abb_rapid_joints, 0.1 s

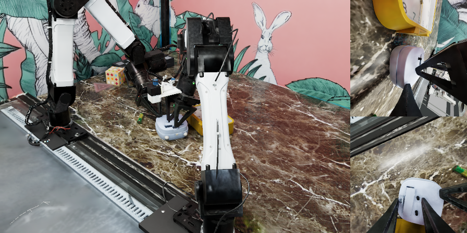R joints 48 131 110 -83 -21 -114, 215 22 55, -43 6 -90, 34 94 -10, 43. L joints -16 100 46 -31 55 -4, 218 93 48, -20 -80 -56, -17 -54 83, 0. Camera -406 -567 579, 62 59 -51, 69 -73 0
T_ROB_R: MoveAbsJ [47.8,131.4,109.7,-83.3,-20.7,-114.4], vmax, fine, tool0;
T_ROB_R: g_MoveTo 42.7;
T_ROB_L: MoveAbsJ [-15.6,99.9,46.0,-31.4,54.9,-4.2], vmax, fine, tool0;
T_ROB_L: g_MoveTo 0.0;

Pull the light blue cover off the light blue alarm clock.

T_ROB_R: MoveAbsJ [46.6,123.1,99.6,-74.8,-23.1,-112.3], vmax, fine, tool0;
T_ROB_R: g_MoveTo 42.1;
T_ROB_L: MoveAbsJ [-15.5,100.0,45.6,-31.3,53.3,-4.8], vmax, fine, tool0;
